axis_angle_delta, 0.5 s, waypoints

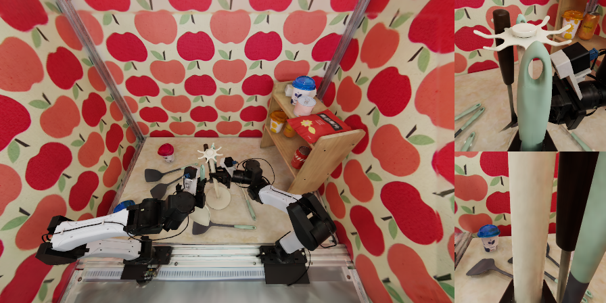R 283 12 262, 18 98 0, 98 -18 0, 18. L 190 41 350, 88 -38 -29, -38 -92 4, 16. Camera -129 -48 903, 64 -1 -77, -1 -100 0

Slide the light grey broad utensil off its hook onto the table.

right position: 0.1 0.0 0.0; rotation: 0.23 0.51 -0.83 0.3; gripper: 1.2
left position: -0.1 0.8 0.5; rotation: -0.32 -0.36 0.87 1.6; gripper: 0.0
